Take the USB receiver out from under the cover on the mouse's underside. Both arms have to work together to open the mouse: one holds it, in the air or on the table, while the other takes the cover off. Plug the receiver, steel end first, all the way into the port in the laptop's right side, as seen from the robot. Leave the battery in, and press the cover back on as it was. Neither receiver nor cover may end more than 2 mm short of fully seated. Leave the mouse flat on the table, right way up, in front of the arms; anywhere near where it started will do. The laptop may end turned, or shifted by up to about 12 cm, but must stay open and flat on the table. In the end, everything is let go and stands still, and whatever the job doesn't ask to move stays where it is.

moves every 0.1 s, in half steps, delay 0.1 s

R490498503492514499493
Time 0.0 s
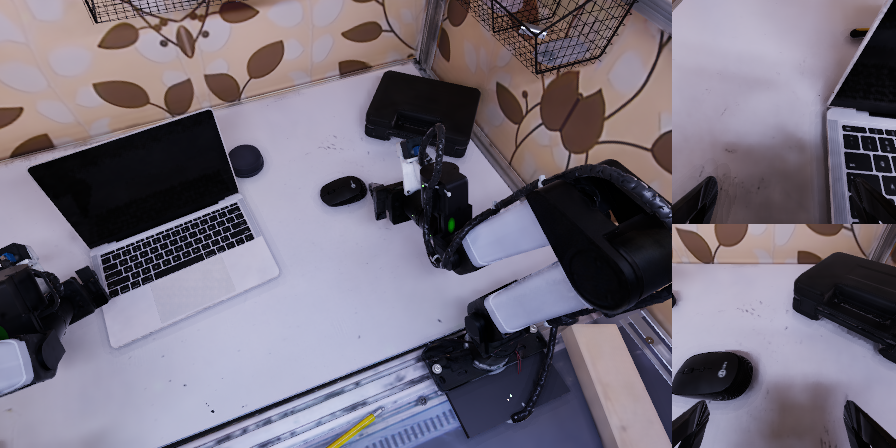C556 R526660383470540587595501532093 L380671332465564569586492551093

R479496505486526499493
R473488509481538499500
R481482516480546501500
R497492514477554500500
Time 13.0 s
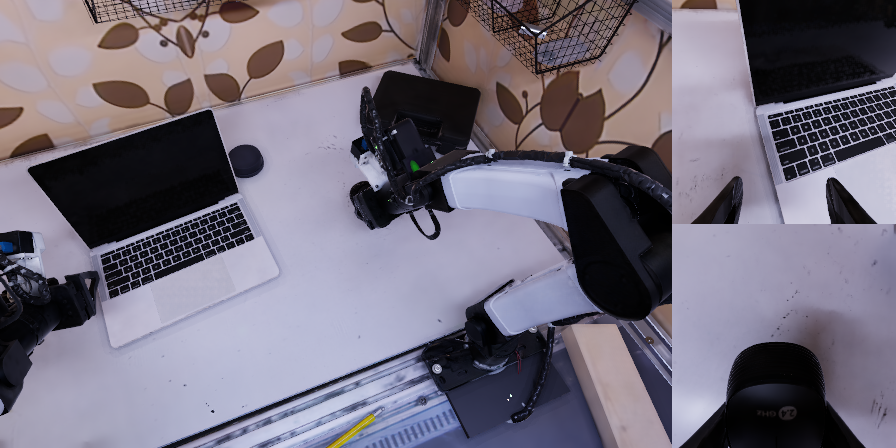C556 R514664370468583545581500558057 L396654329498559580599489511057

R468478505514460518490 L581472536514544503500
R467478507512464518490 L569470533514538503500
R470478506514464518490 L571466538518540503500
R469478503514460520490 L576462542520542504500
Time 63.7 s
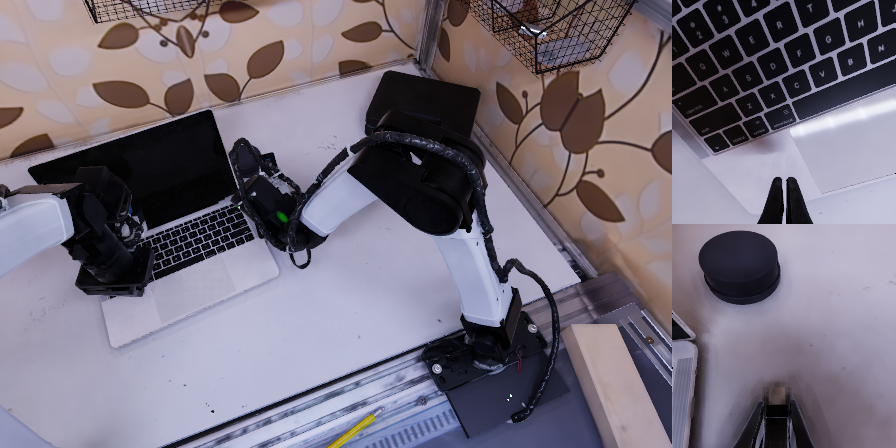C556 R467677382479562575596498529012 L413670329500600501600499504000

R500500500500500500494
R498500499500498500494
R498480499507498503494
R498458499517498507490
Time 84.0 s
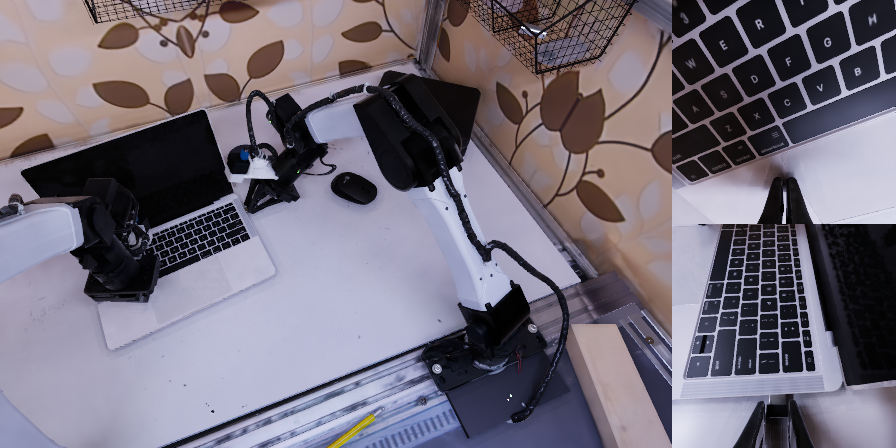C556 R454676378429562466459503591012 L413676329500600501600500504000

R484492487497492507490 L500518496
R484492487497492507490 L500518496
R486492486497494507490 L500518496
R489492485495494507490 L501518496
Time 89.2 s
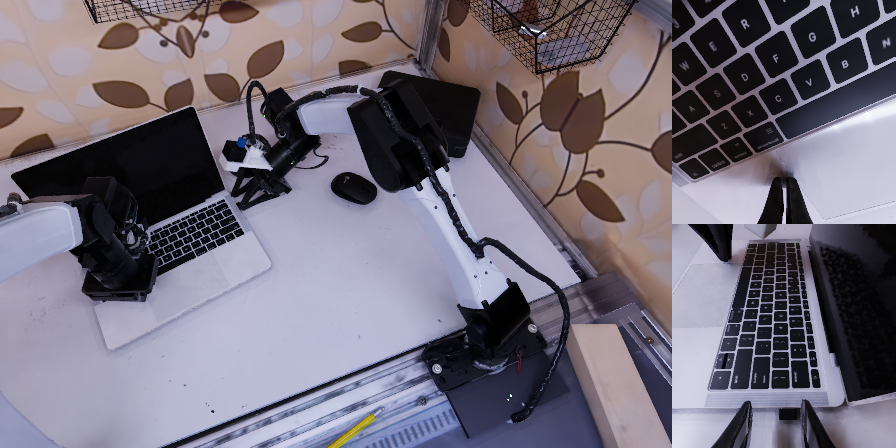C556 R450670378426551455450505587031 L412675329498600501600502504000

R551416539517502485500 L506412496
R542432536517502485500 L505422491
R535466520515502484500 L504440489
R526504506509502482500 L505454487
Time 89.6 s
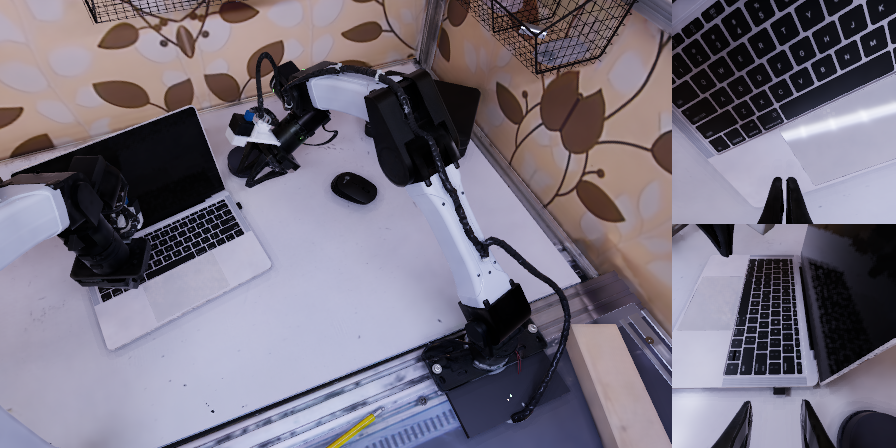C556 R454658384425551458451501587031 L412665331499600502600501504000

R520522504507502481500 L507460488
R518524505509502482500 L507458492
R517522507509502482500 L506456496
R516522508511502483500 L505458498
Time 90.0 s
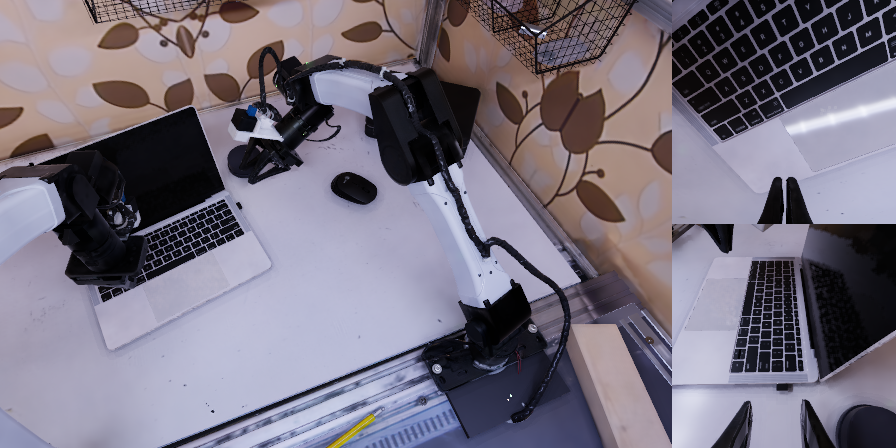C556 R455657383426552457451502587031 L412662330499600500600501504000

R512520509510502485500 L505462498
R510514508509502488500 L505468498
R506508507507502494500 L505472498
R503502503 L505474498
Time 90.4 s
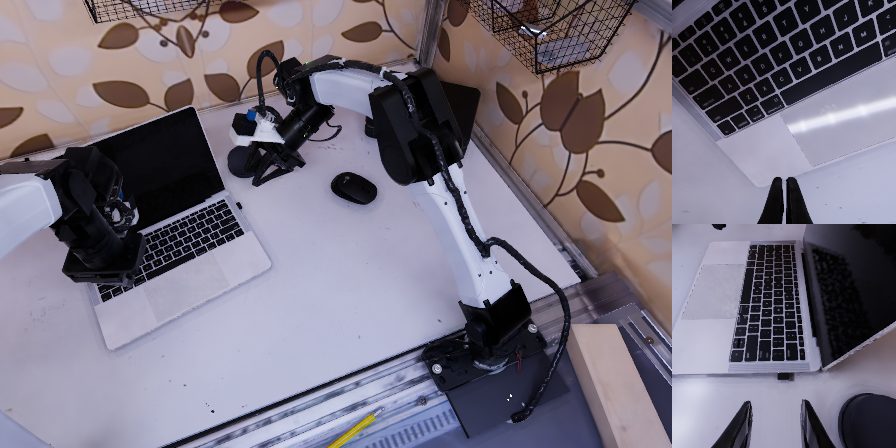C556 R457660384429558459452502587031 L412661329499600499600501504000

L504472500505500498500
R499498504 L504476500
L504486501
L503496499
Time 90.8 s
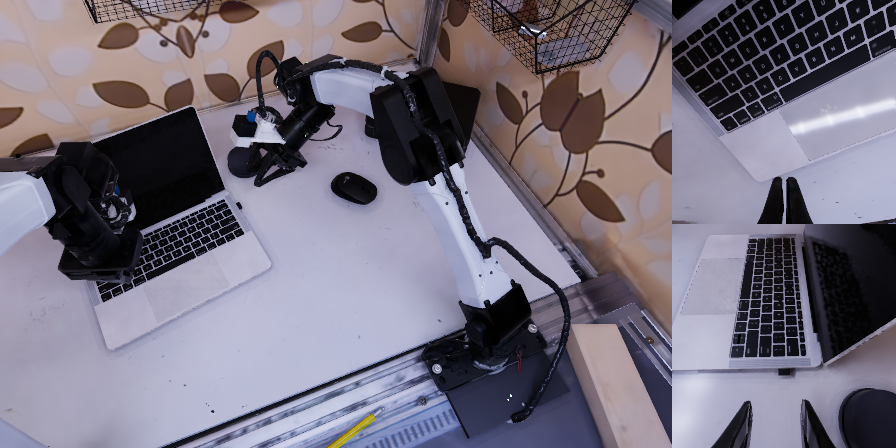C556 R458660384430559460452502588031 L412657330500600502600500504000

hold
hold
hold
hold
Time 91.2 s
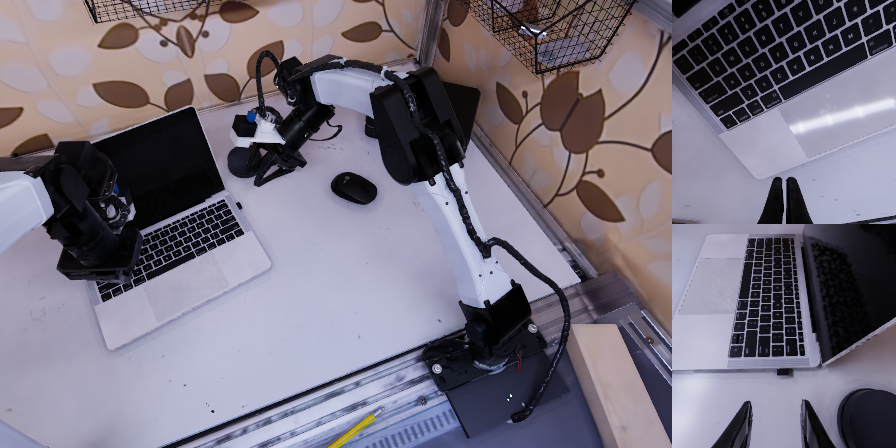C556 R458660384430559460452501588031 L412657329500600501600500504000

hold
hold
hold
hold
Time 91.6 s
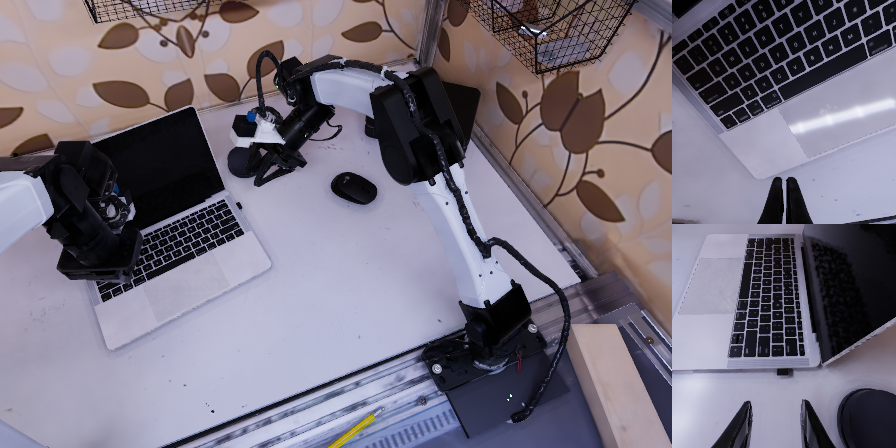C556 R458660384430559460452501588031 L412657329500600502600500504000

hold
hold
hold
hold
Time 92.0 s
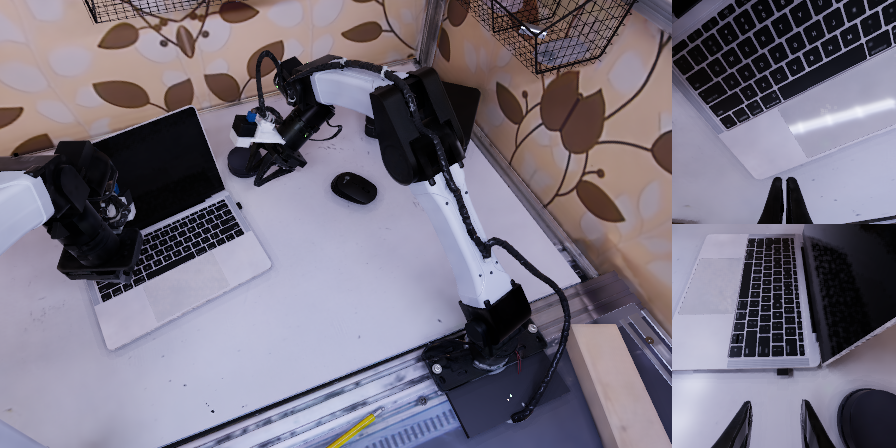C556 R458660384430559460452501588031 L413657329500600502600500504000

hold
hold
hold
hold
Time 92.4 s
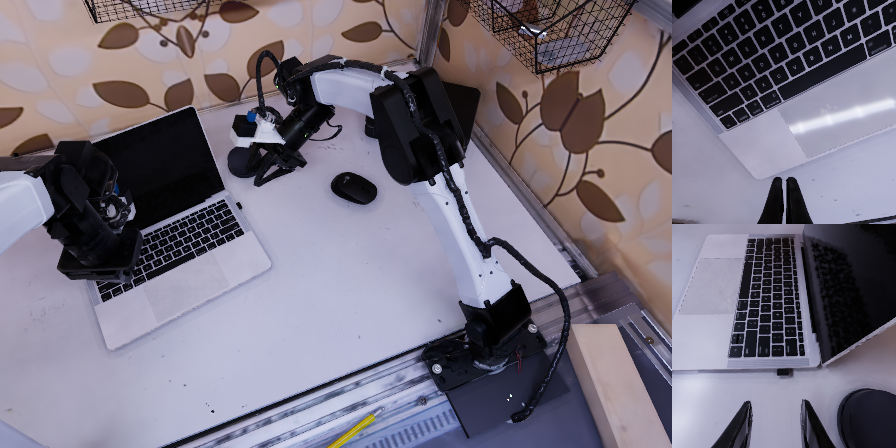C556 R458660384430559460452501588031 L413657329500600502600500504000

done
